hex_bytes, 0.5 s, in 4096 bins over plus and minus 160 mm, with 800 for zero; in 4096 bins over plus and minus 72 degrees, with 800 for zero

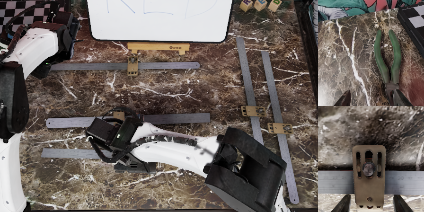R -43 818 162, 2 100 0, 100 -2 -2, 53. L -377 785 455, -77 62 14, 20 3 98, 55. Camera 839, 2 93 38, 100 -2 0

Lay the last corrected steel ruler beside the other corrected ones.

8008008008008008006C58158648657FD83980867F
